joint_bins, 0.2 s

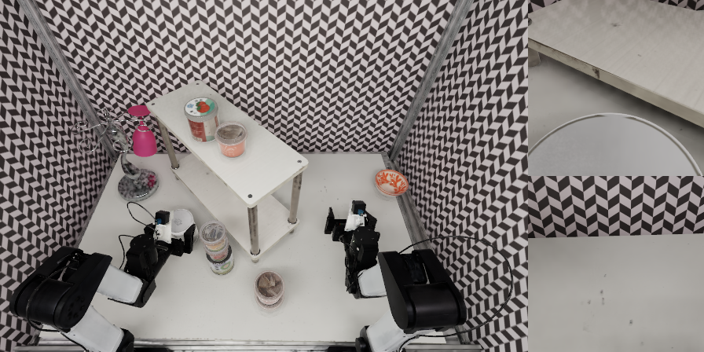R joints 4 91 14 68 5 2, 377 -297 127, 98 -3 -18, -4 -100 0, 90. L joints -13 93 12 66 0 1, 356 221 91, 93 -22 -28, -23 -97 -1, 89. Camera -107 -48 883, 64 0 -77, 0 -100 -1

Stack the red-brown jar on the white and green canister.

128 128 128 128 128 128 255 130 71 139 59 136 131 255
